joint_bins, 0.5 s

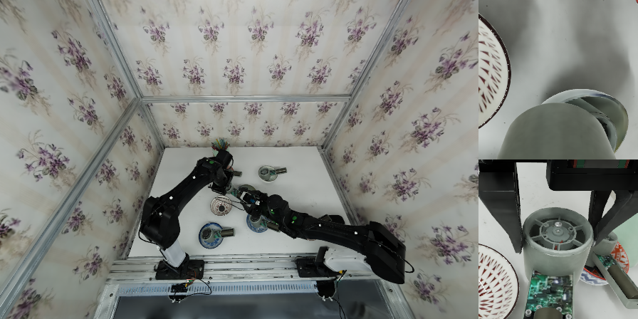R joints 54 75 36 20 8 -22, 246 17 200, 65 69 -32, 75 -52 41, 53. L joints -29 98 85 -60 5 -96, 326 107 167, 24 -21 -95, 88 -37 30, 59. Camera -122 58 896, 65 -2 -76, -2 -100 1

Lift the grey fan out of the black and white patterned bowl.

128 131 129 130 128 128 152 127 128 128 128 126 125 51
